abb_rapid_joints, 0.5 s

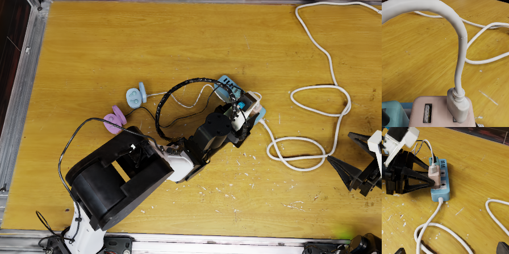R joints -30 46 23 -27 -65 -47, 228 -257 158, 67 66 -34, 70 -71 -1, 73. L joints -49 120 49 53 -4 -1, 351 -76 61, 67 -67 -32, -71 -71 0, 40. Camera 49 59 793, 33 2 -95, 3 -100 -1
T_ROB_R: MoveAbsJ [-30.1,46.0,22.7,-27.0,-64.7,-47.4], vmax, fine, tool0;
T_ROB_R: g_MoveTo 72.9;
T_ROB_L: MoveAbsJ [-48.7,120.0,49.1,53.1,-3.6,-1.3], vmax, fine, tool0;
T_ROB_L: g_MoveTo 40.0;

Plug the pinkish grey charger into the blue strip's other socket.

T_ROB_R: g_MoveTo 72.6;
T_ROB_L: MoveAbsJ [-48.8,123.2,49.9,49.1,-4.2,-1.3], vmax, fine, tool0;
T_ROB_L: g_MoveTo 29.3;
